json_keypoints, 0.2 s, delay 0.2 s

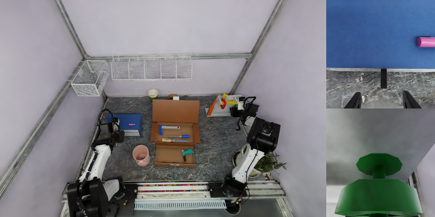R 525 -497 87, 86 1 -50, 1 -100 0, 50. L 306 339 115, 65 1 -76, 0 -100 -2, 50. Camera -115 52 888, 63 0 -77, -1 -100 -1
{"right": {"points": [421.4, -497.9, 147.5, 524.7, -462.1, 87.1, 525.3, -531.7, 87.0]}, "left": {"points": [228.2, 337.7, 206.4, 306.0, 304.2, 114.4, 305.7, 374.6, 115.5]}}

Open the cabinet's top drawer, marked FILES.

{"right": {"points": [420.7, -497.6, 146.4, 523.9, -461.5, 85.7, 524.5, -531.4, 85.5]}, "left": {"points": [241.2, 338.2, 186.2, 310.0, 302.2, 88.2, 310.9, 372.4, 88.2]}}
